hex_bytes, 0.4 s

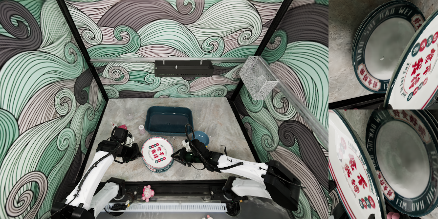R 57 777 291, -80 56 20, 53 83 -19, 27. L -136 744 289, 53 83 16, 79 -55 27, 4. Camera 884, 0 76 65, 100 0 0

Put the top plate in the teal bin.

800800800800800800B9F800800800800800800FFF
